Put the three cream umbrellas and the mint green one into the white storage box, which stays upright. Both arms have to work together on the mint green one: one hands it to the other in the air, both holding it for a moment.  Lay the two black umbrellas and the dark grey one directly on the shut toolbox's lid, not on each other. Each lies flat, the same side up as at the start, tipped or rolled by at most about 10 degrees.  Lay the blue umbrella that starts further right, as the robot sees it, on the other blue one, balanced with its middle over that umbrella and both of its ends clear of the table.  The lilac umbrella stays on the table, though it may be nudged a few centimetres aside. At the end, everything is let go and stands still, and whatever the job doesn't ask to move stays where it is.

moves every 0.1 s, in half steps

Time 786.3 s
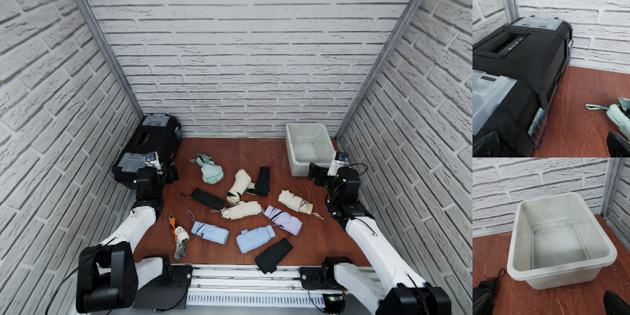C551 R586657367509533594598513486094 L416667375483534593598497519094

L500490500500500500490
L500480500500500500490
L500452500500500500494
L500420503
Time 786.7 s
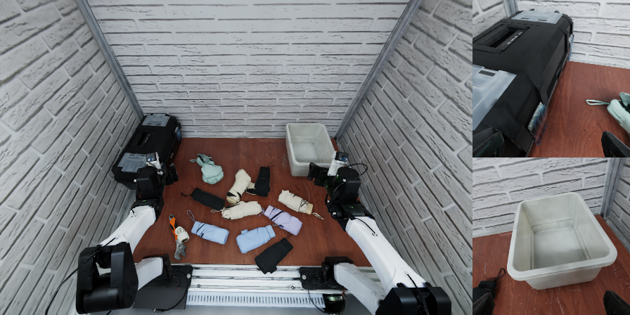C551 R586657367509533594598513486094 L416667374483537591598498519085

L510390500503496500500
L520384493500490500500
L545430476485478497500
L559476462474464492500
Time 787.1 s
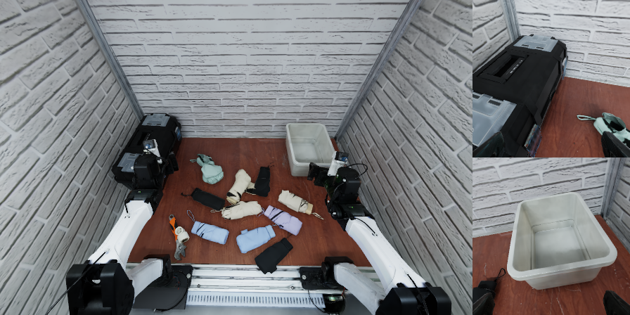C551 R586657367509533594598513486094 L423650375482535592598497521085

L573536447461448489500
L570572436455434487500
L565602433452424486500
L560614427453416485500
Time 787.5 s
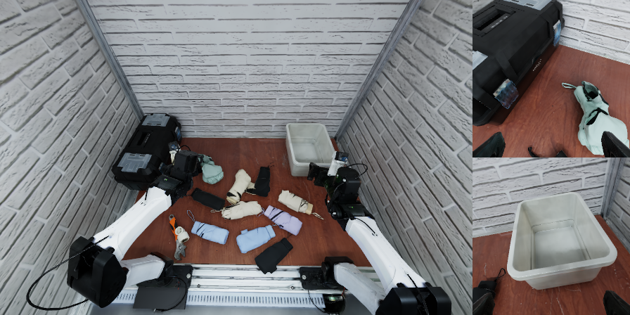C551 R586657367509533594598513486094 L443660369470557576592496540085

L555610420461414485500
L557602416467414483500
L560598414470416480500
L566596415471416479500
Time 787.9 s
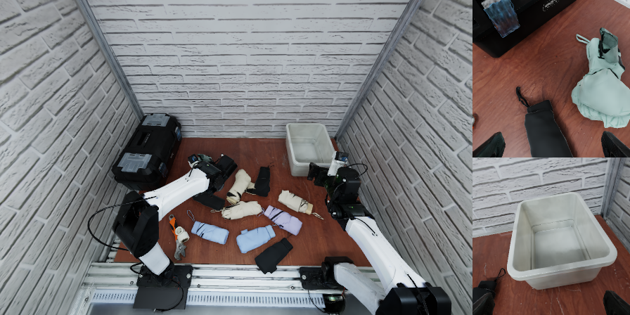C551 R586657367509533594598513486094 L460678361455574550572497569085

L562586420475424477500
L559580422475432477500
L537556434479446483500
L524536446483458488500
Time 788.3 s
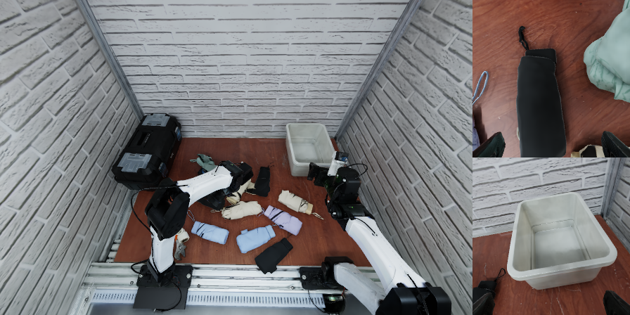C551 R586657367509533594598513486094 L472691354455584531549495587085

L506518458486474495500
L496506468488484501500
L489500473489492506500
L487498477489496509500
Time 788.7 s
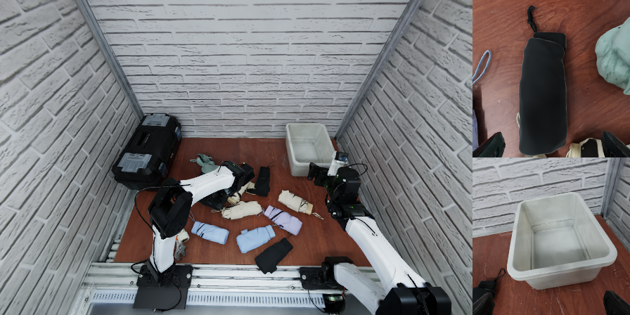C551 R586657367509533594598513486094 L474693352458587526541493591085

L487496480489498511500
L485496481489498511500
L487498483490500510500
L486500485492500509500
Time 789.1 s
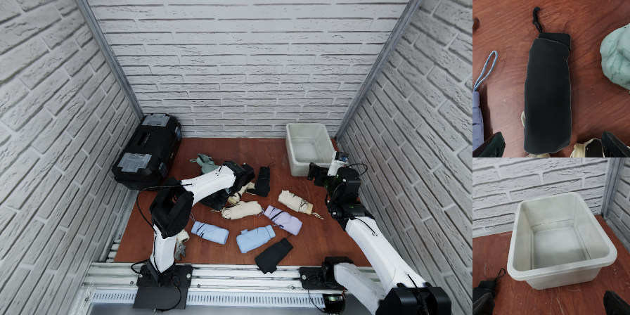C551 R586657367509533594598513486094 L473693351455586523541496591085

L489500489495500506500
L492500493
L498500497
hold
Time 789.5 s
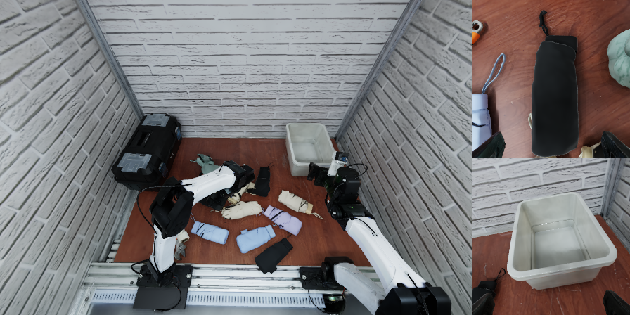C551 R586657367509533594598513486094 L472692350453586522541499591085

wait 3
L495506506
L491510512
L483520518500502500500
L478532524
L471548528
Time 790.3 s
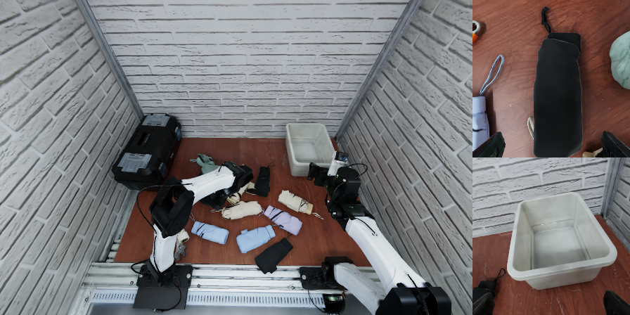C551 R586657367509533594598513486094 L471695350453586521540500591085

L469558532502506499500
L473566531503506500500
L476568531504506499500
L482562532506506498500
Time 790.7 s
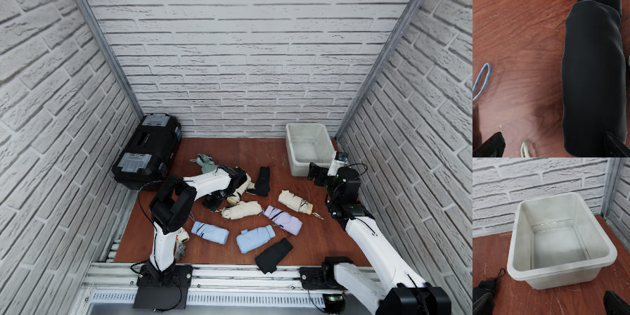C551 R586657367509533594598513486094 L466704353452586520541501591084

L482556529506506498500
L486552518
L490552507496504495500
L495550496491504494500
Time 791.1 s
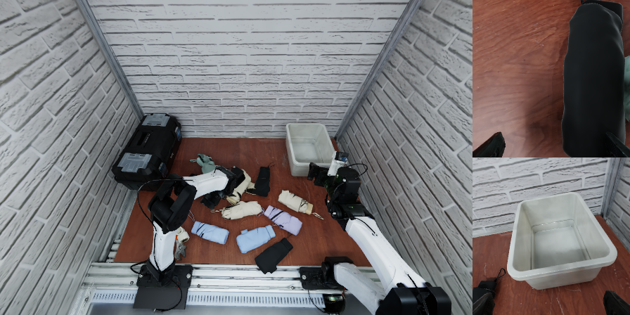C551 R586657367509533594598513486094 L463705358451582528542494591084

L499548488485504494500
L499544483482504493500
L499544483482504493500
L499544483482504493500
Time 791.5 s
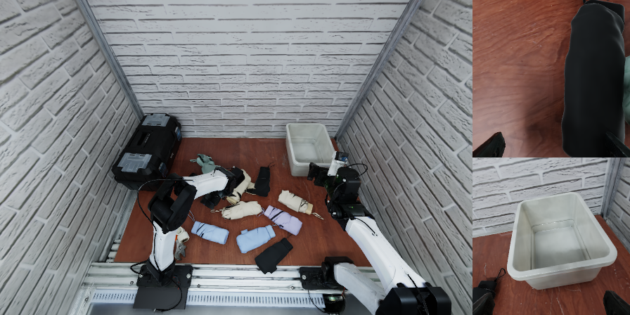C551 R586657367509533594598513486094 L463706358451582529542493591084

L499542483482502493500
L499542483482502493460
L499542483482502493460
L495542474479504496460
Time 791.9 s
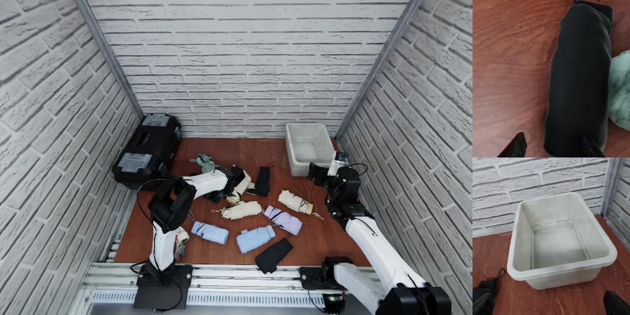C551 R586657367509533594598513486094 L465705361453582533542488590041

L489544463474504499460
L487544460473504501464
L486546455470502500485
L493546465475502497500
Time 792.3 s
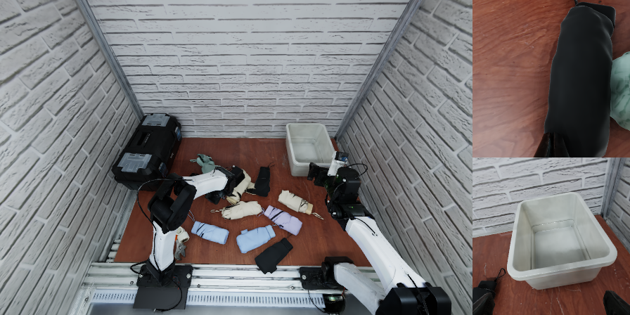C551 R586657367509533594598513486094 L464706360452582532543490590000

L494544466476500495500
L496542468476500495500
R493504498497494500488 L496532468479500496500
R485506497496490501488 L497522470479500496500
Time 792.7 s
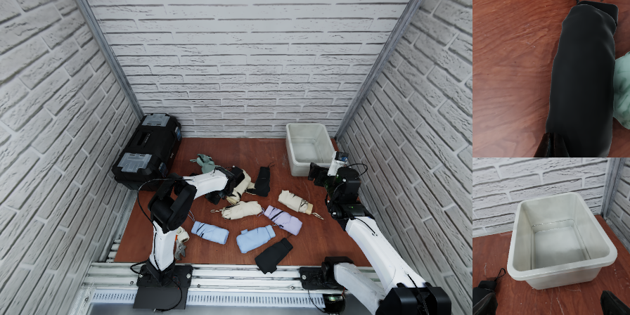C551 R585657367508533594598513487086 L464706360452582531543492590000

R466516491490476500493 L497498470479500496500
R449522486486464498500 L497472472481500495500
R430530481479448496500 L496430488489500496500
R413534476477438493500 L497396500
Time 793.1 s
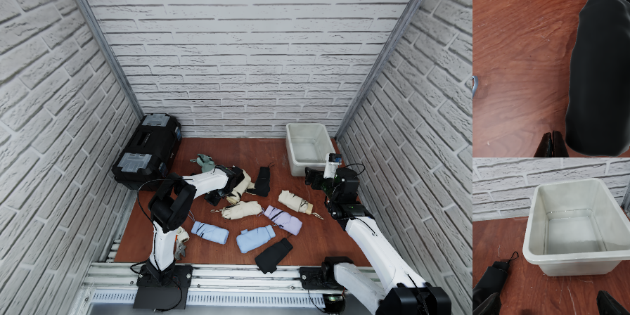C551 R578661365493541591599513502083 L464704356452585522542500591000

R404534473476430491500 L485370507504500495500
R398534472474426489500 L466356506506498495500
R394536470475422487500 L439352509512496496500
R392536467476420485500 L419354516513494497500
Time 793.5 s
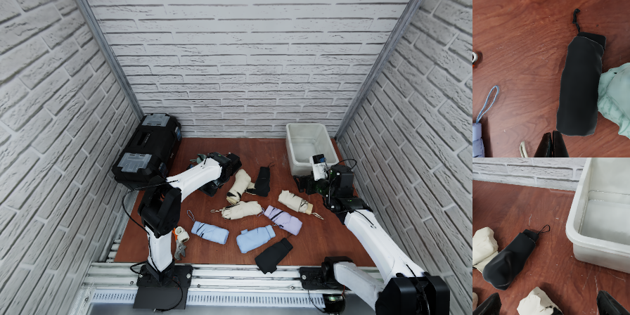C551 R565668362467553578594510533083 L460685358455586524539495592000

R392538464477420483500 L404354523517494499500
R394538460478422481500 L398354528521494501500
R396536459481422479500 L395354530525496503500
R402538457483424478500 L392356530526496505500
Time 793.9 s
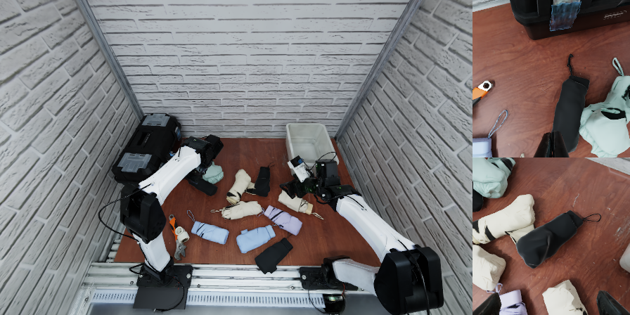C551 R549674358447566554576508564083 L446666364455585528532486594000

R406538456485424477500 L384370533523494507500
R409540457485424477500 L377384536517494509500
R410540455488424474500 L365412541511492511500
R411540453488424474500 L359434543504492512500
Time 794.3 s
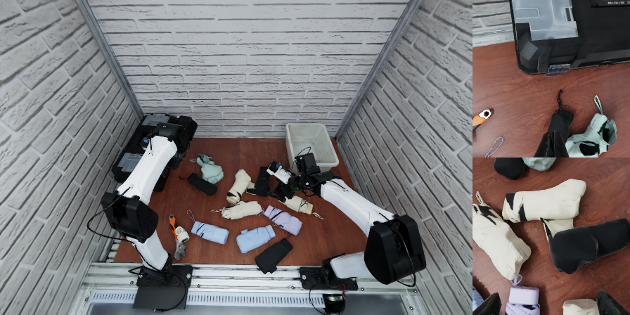C551 R534681354441576529548504587083 L426651370451582531524478595000

R412540451491426472500 L354464549497492512500
R416542453492426470500 L354486556491492512500
R422544454496428468500 L355504558489494509500
R428546455497430467500 L358510558490494503500
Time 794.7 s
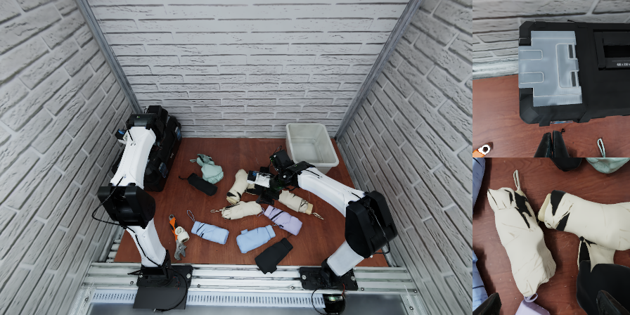C551 R518687349446584506513501599083 L402650377445581521515485598000

R440542458498436468500 L376512552492496499500
R451538459500442470500 L395514547493498498500
R472530466499456476500 L428514535493502498500
R485524471497468480500 L451510525493504498500
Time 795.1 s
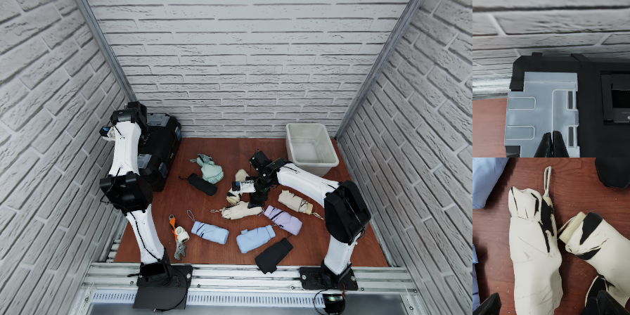C551 R508691346455589496486498599083 L384654383445583513508490599000

R502516476495480484500 L475500514497506500500
R508512481493488488500 L489492509500506500500
R511508481493494490500 L496490505503506500500
R509508483492496493500 L496488508506504501500
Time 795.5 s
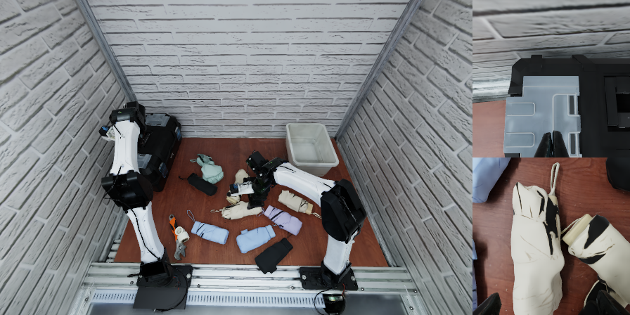C551 R508692345458591494481497598083 L383655383446583511510493599000

R508508484492496493500 L496488511506504501500
R508508484494496495500 L494488512507504502500
R505506486494496495500 L494488509507502502500
R503504490495498496500 L495494506
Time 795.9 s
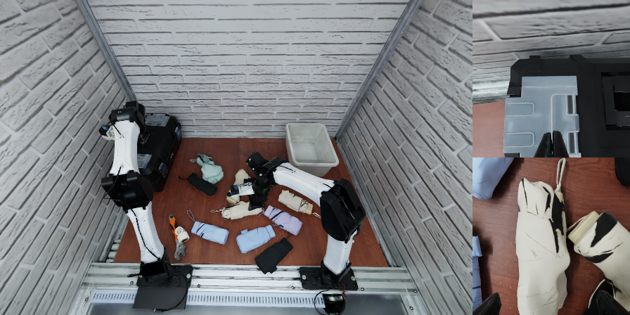C551 R509693344460591492480500598083 L383654384446583512511493599000

R500502493 L496494505
L495494504
L496496501
L497496500
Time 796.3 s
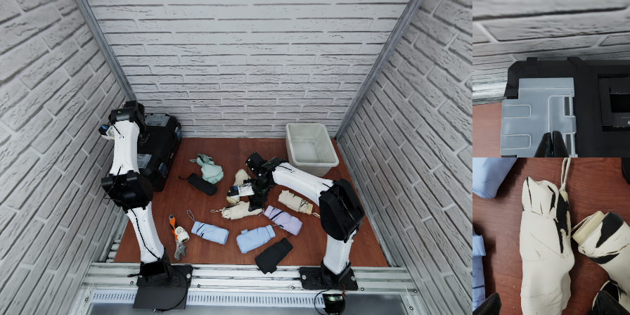C551 R509693343461592490479501598083 L383654385446583513512492599000

L499496498
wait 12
R499508498 L500498500
R496516495 L500500500
R493536490
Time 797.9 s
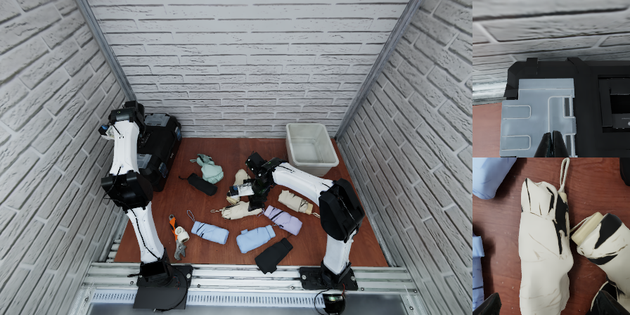C551 R508694343461591491479500598083 L383654385446583513511492599000

R491556484
R487576483496500498500
R482586486
R482578493
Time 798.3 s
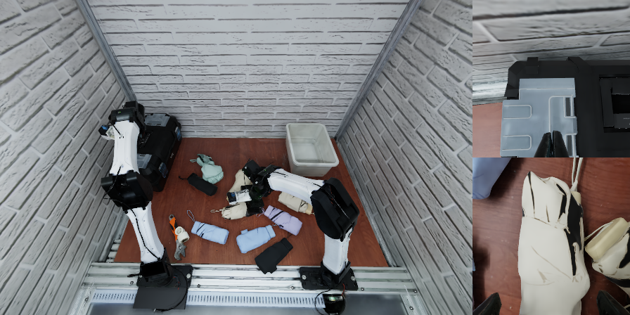C551 R506704340462592489477502597083 L383654384446583513511492599000

R485566497
R490544500
R494530502
R500522500
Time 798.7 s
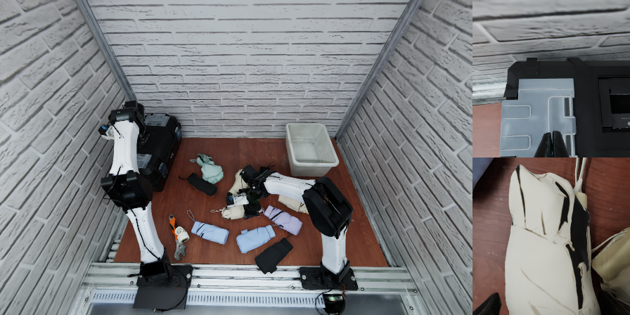C551 R504709341460591490478501597083 L383654385446583513511492599000

R503518498
R507516492
R508516491
R508518491
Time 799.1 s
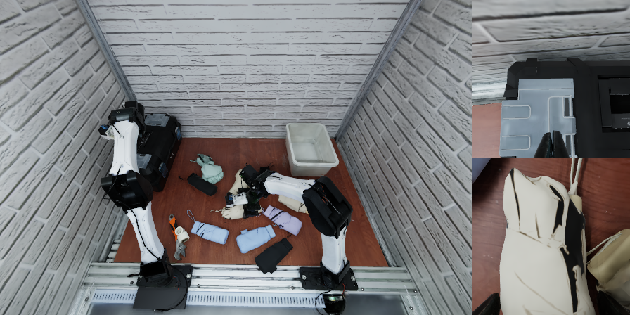C551 R503709341460591491478500598083 L383654385446583513511491599000

R510518490
R508516491498500497460
R506510495499500498460
R503504500502500499460
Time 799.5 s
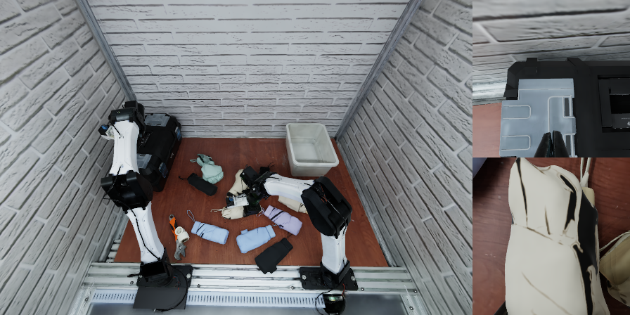C551 R504711340461591490478502598052 L383654385446583513511491599000

R501502502502500499460
R501502502502500499460
R501502502502500499460
R501492502 L513502497498502501500
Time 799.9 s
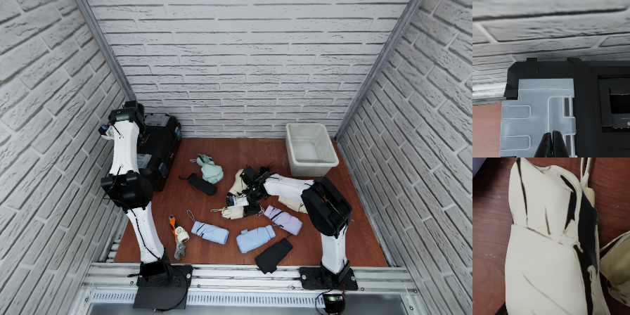C551 R504711340461591490478502598052 L383654385446583513511492599000

R501482502 L525504493498504501500
R501456502 L555506486498510501500
R501432502 L582504485501514502500
R502396506 L615506482502518503500
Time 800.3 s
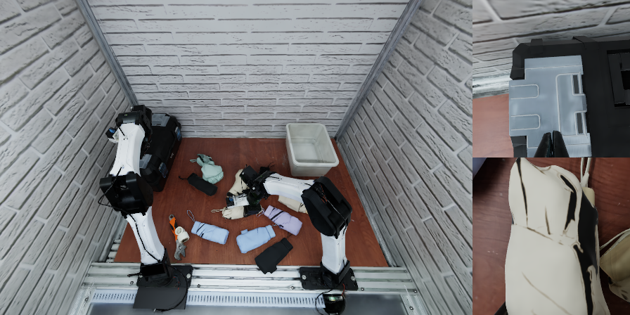C551 R505710339463592489479504598052 L392657381447584513517496598000

R499364508502502503490 L632506482504520505500
R509344526504512509490 L637522478504518505500
R525340536504522512490 L635534475501518504500
R557356552499540511490 L626550474501514504540
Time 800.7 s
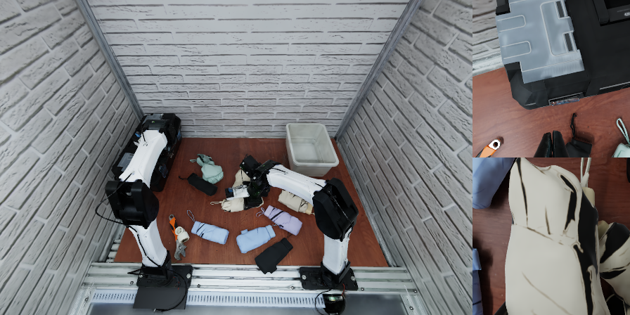C551 R506694343463592492484502599052 L416660376450584520532497595007

R584372567493554510490 L620560476502514506540
R598382579491564514490 L619570477502512506540
R599382583492568516490 L618574480504512505539
R594378584496570521490 L618576480505512504532
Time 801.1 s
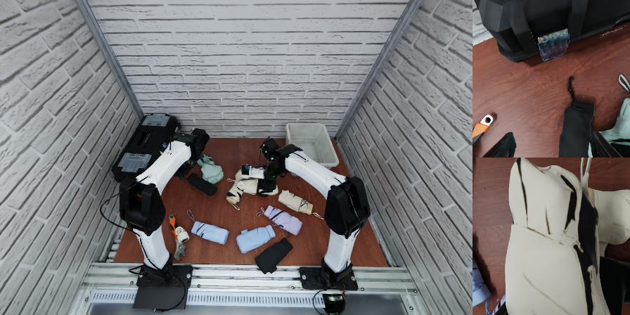C551 R523684358462592500518508598052 L438672371451584525543498590071

R590374585497570522490 L618578480505512504513
R589376583501570524490 L618580480504514505500
R590378582501570524490 L618588480502514506500
R590390582501570524490 L605592483497512510500
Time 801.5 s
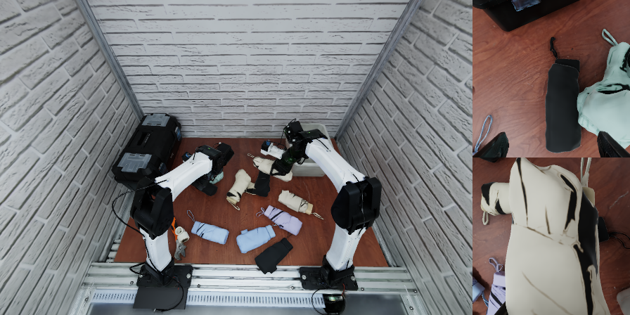C551 R540671373459590515553510584052 L459681366456583533554495584078

R590400585498570524490 L592592482494508509500
R590422587498570524490 L563574487494504509500
R590438587498570524490 L541554491496502508500
R591452586501572524490 L519534498499500508500
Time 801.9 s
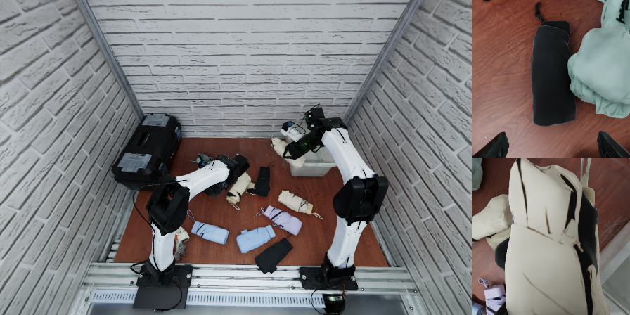C551 R556663388461588529579515559052 L470690364457583534558497582078

R594452589505572524490 L506524501499498508500
R596456595510574520490 L498522501496498508500
R599458606516574518490 L498522501496498508500
R593462602518568514490 L497522500494500509500
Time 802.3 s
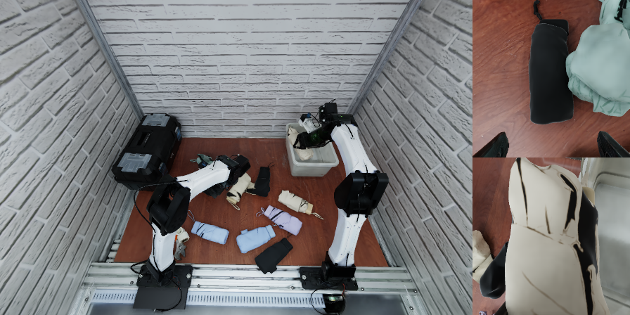C551 R571663400468586539594523526052 L471691364457583535557496582078

R586466596520562513490 L497522500494500509500
R567464577520548510490 L497518500496500508500
R549462561520536507490 L497508500498500507500
R531454544521522504490
